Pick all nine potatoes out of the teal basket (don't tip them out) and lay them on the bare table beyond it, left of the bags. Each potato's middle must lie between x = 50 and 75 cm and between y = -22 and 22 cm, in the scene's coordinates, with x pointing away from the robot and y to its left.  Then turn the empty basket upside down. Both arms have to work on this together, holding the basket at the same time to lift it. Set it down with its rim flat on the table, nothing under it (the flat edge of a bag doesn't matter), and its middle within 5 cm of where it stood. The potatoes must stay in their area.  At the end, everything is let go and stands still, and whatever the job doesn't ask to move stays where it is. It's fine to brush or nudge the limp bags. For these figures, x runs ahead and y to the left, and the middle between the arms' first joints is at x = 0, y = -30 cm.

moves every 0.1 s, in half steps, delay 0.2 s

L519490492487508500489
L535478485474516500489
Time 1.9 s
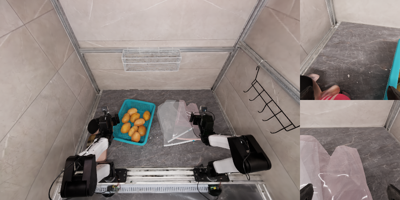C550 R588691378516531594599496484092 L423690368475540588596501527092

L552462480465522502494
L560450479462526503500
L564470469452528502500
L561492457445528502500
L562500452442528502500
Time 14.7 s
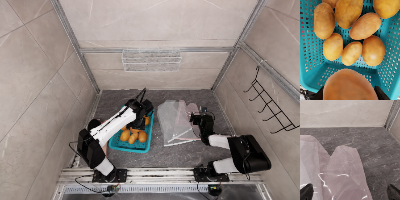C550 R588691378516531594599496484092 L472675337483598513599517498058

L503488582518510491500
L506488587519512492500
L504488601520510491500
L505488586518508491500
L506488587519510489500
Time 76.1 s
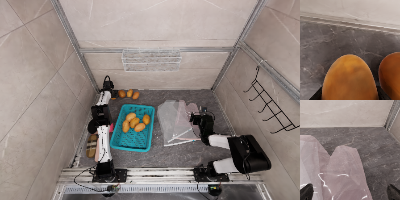C550 R588691378516531594599496484092 L412716441494580560599496515060

L500502500500500500517
L500502500500500500511
hold
hold
hold
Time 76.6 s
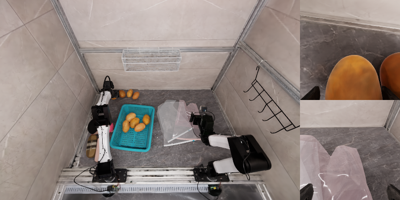C550 R588691378516531594599496484092 L412716441494580560599497515076

L502472491
L503446484
L507400469497500500500
L509346461499502502500
L507344469504502501495
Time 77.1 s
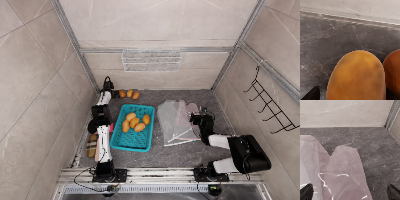C550 R588691378516531594599496484092 L412718439494581558599497515076

L506354487512502502495
L517358463502506501495
L530364434489512501500
L542378410482514501500
L548382402483514502500
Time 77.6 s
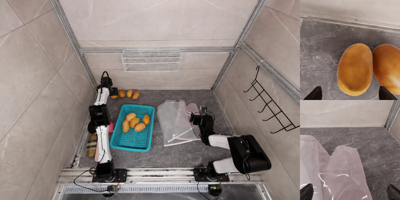C550 R588691378516531594599496484092 L413704434494583555599497515071

L555396398486516501500
L550426422489514501500
L549450424486514501500
L547464422486512501500
L552468403482514501500
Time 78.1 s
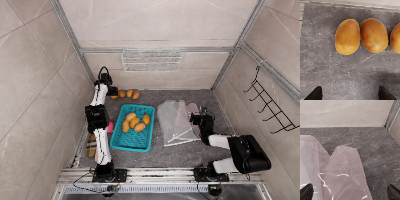C550 R588691378516531594599496484092 L418690420497589546599498510070

L544454423489512501500
L545440428493512502500
L545442426493512502500
L550454407487512503500
L540456422490512502500
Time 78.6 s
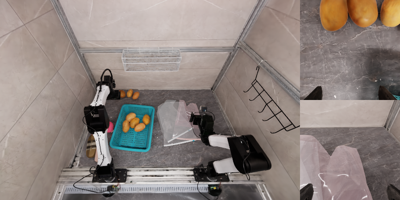C550 R588691378516531594599496484092 L426690406500594535600498505070

L540456422490512502500
L540458419489512501500
L545462403484512500500
L540462419489510501500
L541462417489510501500
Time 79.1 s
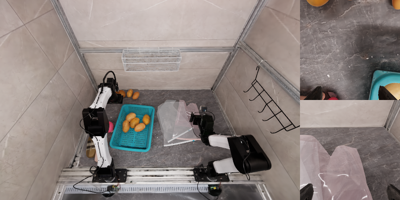C550 R588691378516531594599496484092 L433689394501596527600499500070

L539466413486510501500
L545470400483510502500
L537468416487508500500
L536470414487508500500
L536474411486508499500
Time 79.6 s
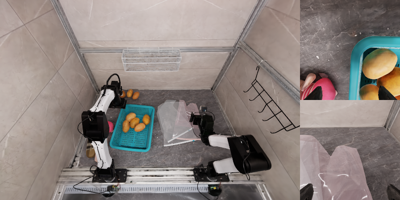C550 R588691378516531594599496484092 L440687381502598518600499493070

L539478401482508501500
L536476414484508500500
L532476423487506500500
L524478429490504500500
L520480431490504500500
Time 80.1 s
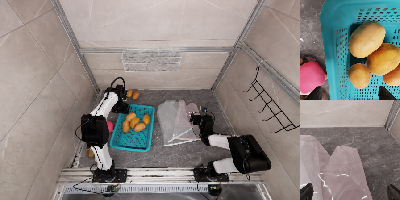C550 R588691378516531594599496484092 L447687369503600509599498488070

L519478438490504500500
L517476444493504499500
L515476450493502499500
L513476452493502499500
L512476456494502498500
